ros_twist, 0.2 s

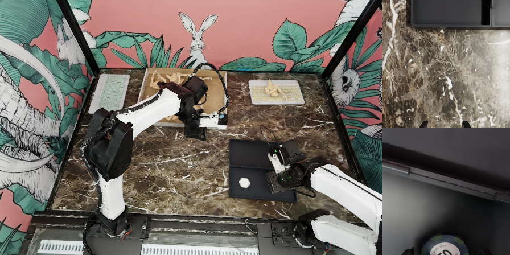R 168 -241 24, 17 4 -98, 22 -98 0, 51. L 305 29 116, -3 -41 -91, -100 4 2, 27. Camera -119 46 831, 54 3 -84, 5 -100 -1

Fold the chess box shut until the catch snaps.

right_twist: {linear: {x: 0.022, y: -0.001, z: 0.141}, angular: {x: 0.04, y: 0.00, z: -0.12}}
right_gripper: {position: 0.051}
left_twist: {linear: {x: 0.059, y: -0.114, z: -0.019}, angular: {x: -0.05, y: -0.05, z: -0.03}}
left_gripper: {position: 0.027}
